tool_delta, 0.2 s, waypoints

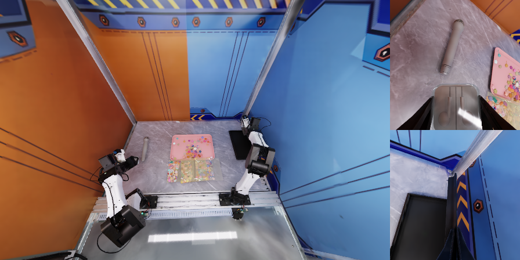R 439 715 631, 29 61 74, 89 -45 2, 2. L -427 734 347, 5 69 72, 85 -41 33, 59. Camera 892, 0 76 65, 100 0 0

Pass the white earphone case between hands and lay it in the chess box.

R498510509522500519498 L501547501485492491493
